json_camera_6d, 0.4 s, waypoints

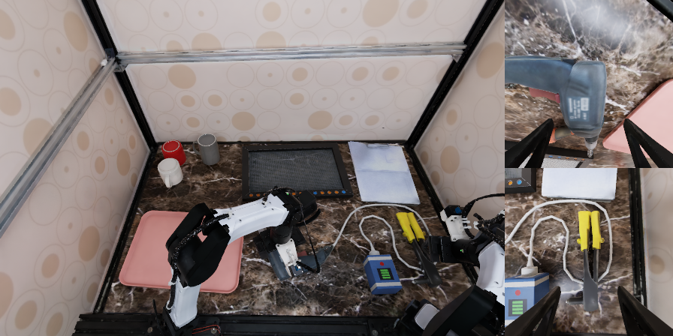R 538 228 786, 2 20 98, 100 1 -2, 80. L 77 250 839, -1 66 75, -92 28 -26, 94. Camera 877, -3 -65 -76
{"right": {"position": [0.538, 0.228, 0.786], "rotation": [0.015, -0.981, 0.195, 1.000, 0.011, -0.022], "gripper": 0.080}, "left": {"position": [0.077, 0.250, 0.839], "rotation": [0.382, 0.693, -0.611, -0.924, 0.278, -0.263], "gripper": 0.094}}

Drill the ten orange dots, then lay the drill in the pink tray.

{"right": {"position": [0.538, 0.228, 0.786], "rotation": [0.015, -0.981, 0.195, 1.000, 0.011, -0.022], "gripper": 0.079}, "left": {"position": [0.083, 0.279, 0.886], "rotation": [0.384, 0.698, -0.604, -0.923, 0.303, -0.237], "gripper": 0.094}}
